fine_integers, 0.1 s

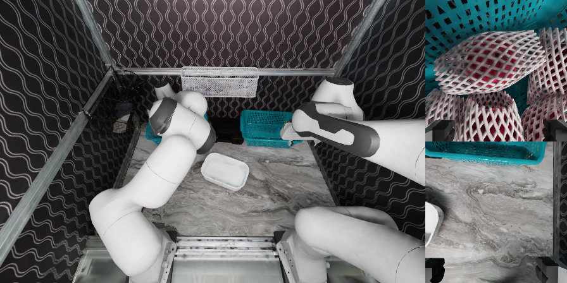R 329 -310 319, -2 -1 -100, -2 -100 1, 78. L 658 284 96, -1 -12 -99, -47 -88 11, 78. Camera -124 61 886, 63 0 -78, 0 -100 0
32855,-30987,31942,31327,-345,-384,7800,65814,28377,9576,29349,-7318,329,7786

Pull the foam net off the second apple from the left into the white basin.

32854,-30987,31941,31327,-345,-385,7800,67001,28625,7073,28896,-8056,-678,7800
